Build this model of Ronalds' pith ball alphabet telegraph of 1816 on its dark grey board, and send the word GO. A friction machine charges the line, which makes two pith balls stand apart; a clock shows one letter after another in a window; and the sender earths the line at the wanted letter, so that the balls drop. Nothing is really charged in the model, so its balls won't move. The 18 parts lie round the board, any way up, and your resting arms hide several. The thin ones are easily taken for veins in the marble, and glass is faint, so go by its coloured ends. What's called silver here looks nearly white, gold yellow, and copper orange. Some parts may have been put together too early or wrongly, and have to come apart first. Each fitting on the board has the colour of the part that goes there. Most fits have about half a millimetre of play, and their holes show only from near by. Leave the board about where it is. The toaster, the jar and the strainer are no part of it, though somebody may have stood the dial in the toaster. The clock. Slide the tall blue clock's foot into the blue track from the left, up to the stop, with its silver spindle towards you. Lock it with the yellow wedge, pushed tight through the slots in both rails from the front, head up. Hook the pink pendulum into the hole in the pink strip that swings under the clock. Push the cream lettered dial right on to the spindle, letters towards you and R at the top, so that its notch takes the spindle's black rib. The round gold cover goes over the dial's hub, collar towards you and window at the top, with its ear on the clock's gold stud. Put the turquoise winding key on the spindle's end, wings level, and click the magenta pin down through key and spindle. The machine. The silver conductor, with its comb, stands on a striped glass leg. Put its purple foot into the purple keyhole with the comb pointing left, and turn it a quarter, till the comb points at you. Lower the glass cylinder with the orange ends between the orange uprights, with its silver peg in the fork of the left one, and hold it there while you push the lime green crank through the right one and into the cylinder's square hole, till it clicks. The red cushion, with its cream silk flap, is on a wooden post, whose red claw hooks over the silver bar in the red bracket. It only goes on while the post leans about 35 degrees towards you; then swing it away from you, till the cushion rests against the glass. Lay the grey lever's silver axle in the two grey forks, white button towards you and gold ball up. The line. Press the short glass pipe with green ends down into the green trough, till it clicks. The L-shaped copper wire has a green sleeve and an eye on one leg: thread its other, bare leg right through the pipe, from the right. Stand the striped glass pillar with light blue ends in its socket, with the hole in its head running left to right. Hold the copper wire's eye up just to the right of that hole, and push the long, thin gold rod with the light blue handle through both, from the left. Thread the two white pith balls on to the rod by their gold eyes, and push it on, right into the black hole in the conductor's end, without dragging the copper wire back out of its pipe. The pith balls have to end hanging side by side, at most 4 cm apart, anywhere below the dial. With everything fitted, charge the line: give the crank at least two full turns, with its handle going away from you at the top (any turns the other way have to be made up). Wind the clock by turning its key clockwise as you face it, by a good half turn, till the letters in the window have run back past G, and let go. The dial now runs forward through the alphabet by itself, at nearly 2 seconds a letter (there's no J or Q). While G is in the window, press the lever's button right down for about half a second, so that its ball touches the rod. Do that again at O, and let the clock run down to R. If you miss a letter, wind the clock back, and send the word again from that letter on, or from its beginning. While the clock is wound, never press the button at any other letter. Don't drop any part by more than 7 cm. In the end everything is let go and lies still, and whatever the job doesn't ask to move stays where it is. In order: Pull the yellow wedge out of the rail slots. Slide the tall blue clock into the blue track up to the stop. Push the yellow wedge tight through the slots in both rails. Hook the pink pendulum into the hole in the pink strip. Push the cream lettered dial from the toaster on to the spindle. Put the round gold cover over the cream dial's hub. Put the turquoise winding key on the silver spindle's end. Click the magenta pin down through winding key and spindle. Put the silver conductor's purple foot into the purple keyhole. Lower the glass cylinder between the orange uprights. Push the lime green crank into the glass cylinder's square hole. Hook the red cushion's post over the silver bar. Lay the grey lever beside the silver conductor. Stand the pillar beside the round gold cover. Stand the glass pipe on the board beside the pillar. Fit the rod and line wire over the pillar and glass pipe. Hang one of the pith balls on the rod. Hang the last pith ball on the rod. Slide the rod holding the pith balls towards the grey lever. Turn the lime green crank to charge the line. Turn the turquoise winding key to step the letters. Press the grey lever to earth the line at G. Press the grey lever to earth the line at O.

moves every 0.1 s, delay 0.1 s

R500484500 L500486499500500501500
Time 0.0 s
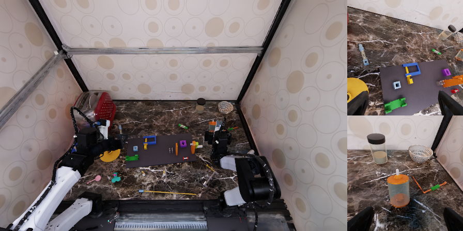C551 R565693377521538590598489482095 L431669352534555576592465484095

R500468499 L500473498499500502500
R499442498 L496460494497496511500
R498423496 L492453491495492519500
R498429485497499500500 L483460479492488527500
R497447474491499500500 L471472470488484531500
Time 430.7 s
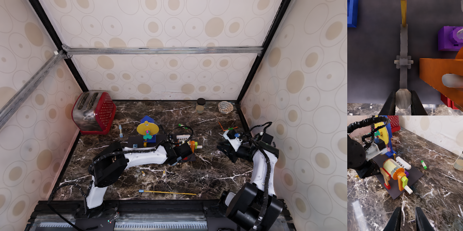C551 R555671341430546555561500579019 L496710346495587550600500509021

hold
hold
hold
L500500500499500500514
L500500500499500500508
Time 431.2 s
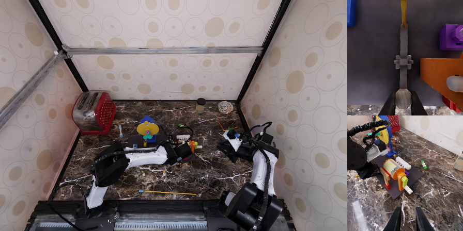C551 R555671341430546555561500579019 L496711346495587550600500509022

L499500500499500500505
L498500499
L498500499
L498499499
L498499499
L499492494
L500484489
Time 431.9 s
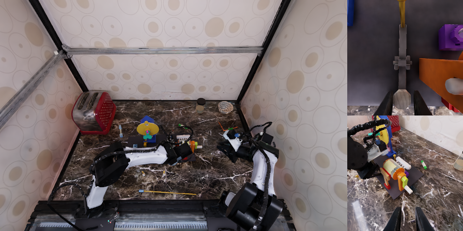C551 R555671341430546555561500579019 L496711346496587549600500508029

L502476485
L504468485
L504470488502499497500
L503473494502499496500
L502479498502498496500
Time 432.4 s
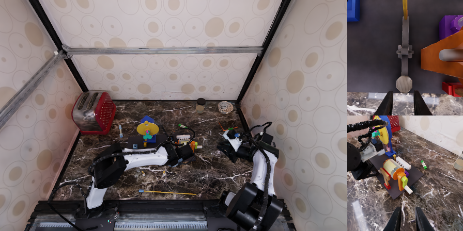C551 R555671341430546555561500579019 L496709342493588547600504507029

L503482499502498497500
L503483500503498496500
L504483500503499496500
L503485501503499496500
L502489501502499498500
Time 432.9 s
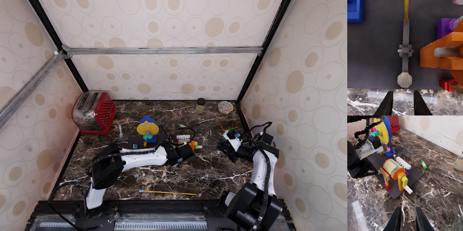C551 R555671341430546555561500579019 L496706341494588547600502508029

L501495501
hold
hold
hold
hold
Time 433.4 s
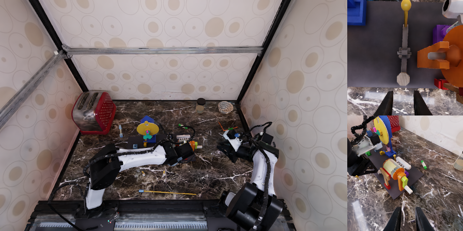C551 R555671341430546555561500579019 L496703342495587549600500509029

hold
hold
L500502500
L500502500
L500502500
hold
L500502500
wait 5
L494495495501499501500
L488487490
L471482489503497500500
L455477489505496499500
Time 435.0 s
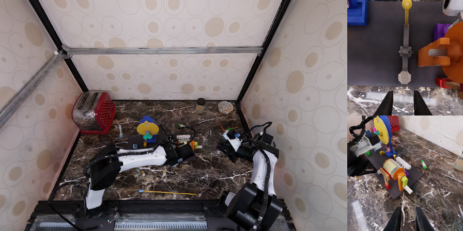C551 R555671341430546555561500579019 L495703340494587549600502509029

L437478493507495499505
L430481499509495498505
L425490510510495498505
L425495518510496499500
L430498527510497499500
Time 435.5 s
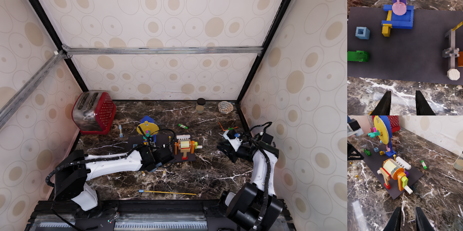C551 R555671341430546555561500579019 L469698337489584554599503515035

L435500533511499498500
L439501542512500498500
L442502548513501499500
L449503556513501499500
L455505561513502498500
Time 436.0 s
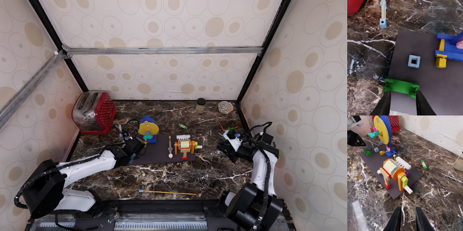C551 R555671341430546555561500579019 L437701350481578560596504527035

L461508566512503498500
L465513568511503498500
L475519558509503498500
L483518550508502498500
L497503538509504497500
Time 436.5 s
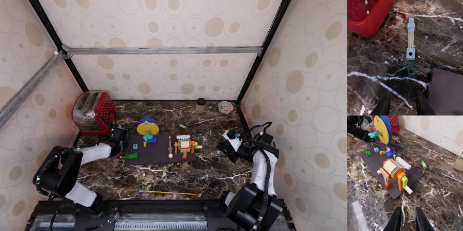C551 R555671341430546555561500579019 L416711369473575560594506534035

L504492528509504496500
L507486518509504496500
L507487513508503496500
L505490510506503496500
L505491509506503496500
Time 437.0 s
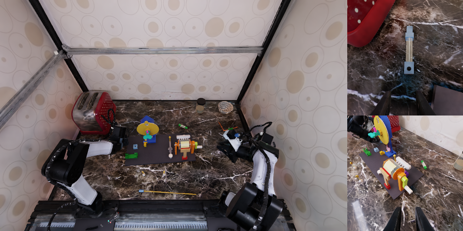C551 R555671341430546555561500579019 L415713375474573563594505533035

L504492507505502497500
L502493505503501498500
L501496502
L500497500
L500497500
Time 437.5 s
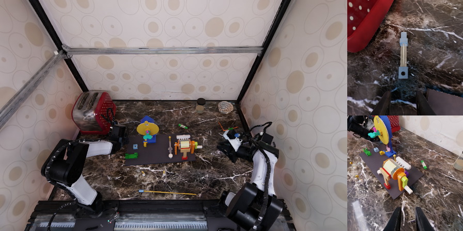C551 R555671341430546555561500579019 L416712377478572566595501531035

hold
hold
hold
hold
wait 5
L497506505
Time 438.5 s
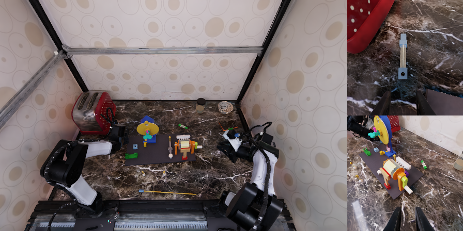C551 R555671341430546555561500579019 L417711377478571566595500531035

L495511511
L494515515
L496518516
L498515515
L500509513
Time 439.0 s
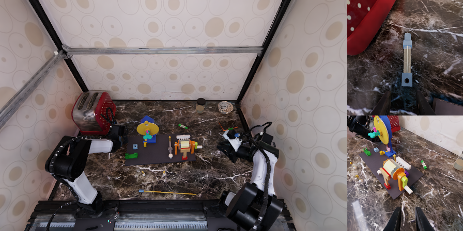C551 R555671341430546555561500579019 L414715380476572565594502533035

L501507512
L501507511
L500509511
L500510511
L500510511
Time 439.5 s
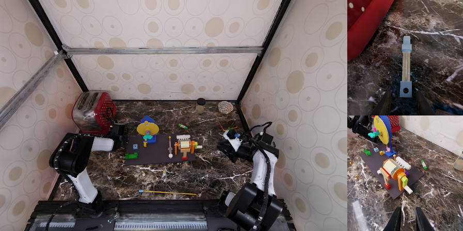C551 R555671341430546555561500579019 L413717383476572565594501533035

L501509509
L501507507
L501505505
L501505504
L502505504
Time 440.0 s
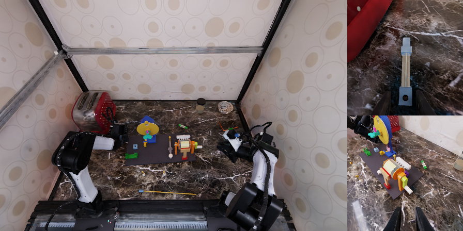C551 R555671341430546555561500579019 L413718384476572566594501533035

L502505504
L501504503
L501502502
hold
hold
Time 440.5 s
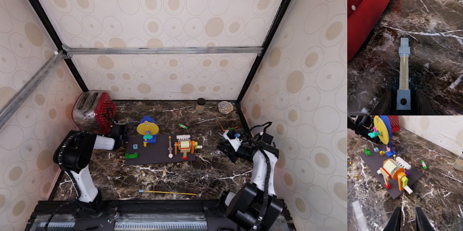C551 R555671341430546555561500579019 L413719385477572566595500532035

hold
L500501499499500501471
L500500499499500501471
L500501499499500501486
L500501499499500501492
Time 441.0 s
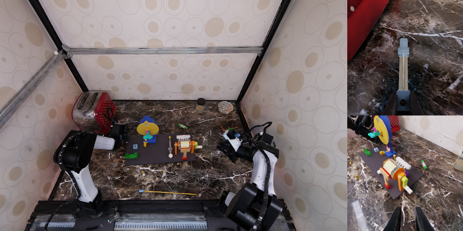C551 R555671341430546555561500579019 L413719386478571566595500532015

L500501499499500501492
L500501499499500501492
L499501498
L499501498
L499501498
hold
L499501498
L499501498
L499501498
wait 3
L499493496498499500490
L499485494497499499490
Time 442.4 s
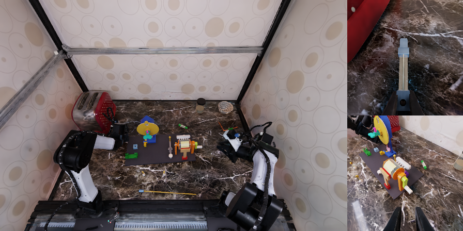C551 R555671341430546555561500579019 L413719386477571566595501532015

L499480492496498498490
L499476493496497496490
L503473494495494491490
L506472492494491487490
L512467486489485480490
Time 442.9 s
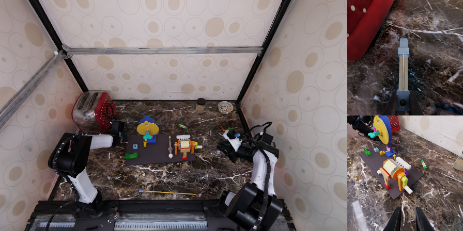C551 R555671341430546555561500579019 L413714382476577559594503534015

L517464480485480474490
L523462477482476469490
L526465473481474466490
L527471469478474465490
L528475467477473464490
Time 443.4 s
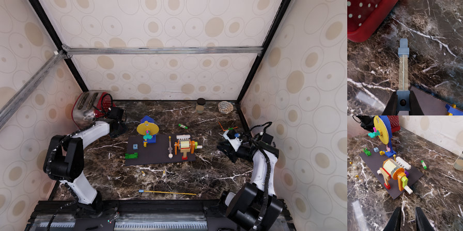C551 R555671341430546555561500579019 L419700381488590542582484555015

L528476469477473464490
L529480470476473464490
L530484471475474464490
L531485473475474464490
L532484475476474463490
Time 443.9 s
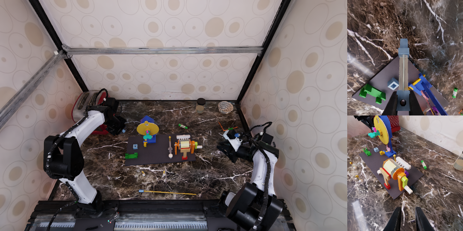C551 R555671341430546555561500579019 L427689374516596522552473581015

L533482477477474463490
L532484480477475463490
L532484483478475463490
L529490486480477464490
L527498486480478466490
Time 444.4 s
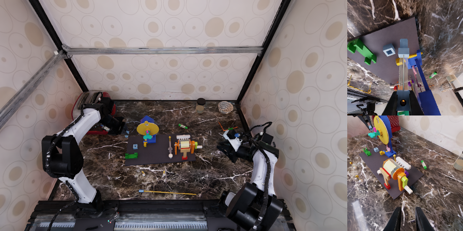C551 R555671341430546555561500579019 L436685368547588509516481597015

L520509486482482472490
L515514489486486477490
L511507495492490484490
L509500499496494488490
L508494502499496491490
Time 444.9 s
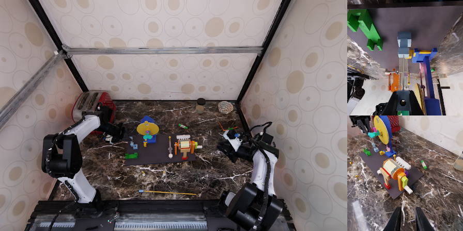C551 R555671341430546555561500579019 L440692362564576504495499600016

L506494501499497492490
L505495499498498493490
L505496497497498493490
L504496497497498495490
L503498497498499496490
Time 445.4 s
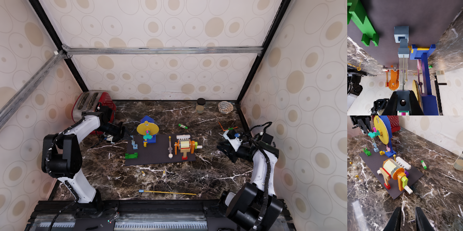C551 R555671341430546555561500579019 L441691363568573506493499600016

L502498498
hold
hold
hold
hold
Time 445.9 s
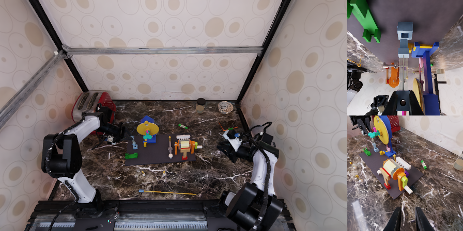C551 R555671341430546555561500579019 L442690363570571505492501600016

L499502500
L498504500501501500490
L498506501
L498507501502501499490
L499508501
L500509501
L501509502
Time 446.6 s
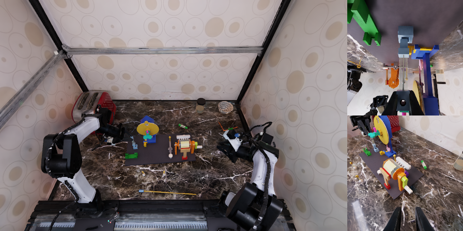C551 R555671341430546555561500579019 L441692362571571506491501600016

L501509502
L502511501
L503512500500503500490
L502513500
L502514500
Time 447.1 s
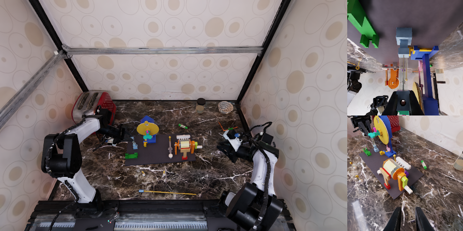C551 R555671341430546555561500579019 L441693363572570507491500600016

L501514500
L501514499
L501512499
L501509499
L501507500
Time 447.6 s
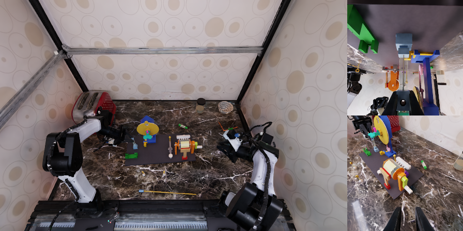C551 R555671341430546555561500579019 L441696363572569506492500600016

L501507500
L501507500
L501507500
L501505500
L501503500
L500503500
